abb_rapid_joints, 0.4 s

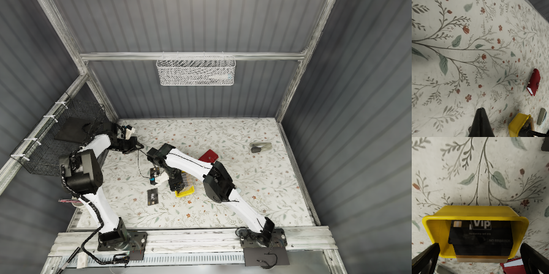R joints 58 142 135 -87 5 -48, 256 78 71, 2 -12 -99, 96 28 -1, 94. L joints 12 114 83 -39 39 -2, 450 296 99, 39 -56 -73, -2 -80 60, 0. Camera -124 -59 886, 63 -1 -78, -2 -100 -1
T_ROB_R: MoveAbsJ [57.7,142.4,134.9,-86.7,5.2,-48.2], vmax, fine, tool0;
T_ROB_R: g_MoveTo 94.1;
T_ROB_L: MoveAbsJ [12.3,113.7,82.7,-39.0,38.8,-1.7], vmax, fine, tool0;
T_ROB_L: g_MoveTo 0.0;

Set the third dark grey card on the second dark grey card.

T_ROB_R: MoveAbsJ [57.6,141.9,134.4,-86.6,5.4,-48.6], vmax, fine, tool0;
T_ROB_R: g_MoveTo 94.5;
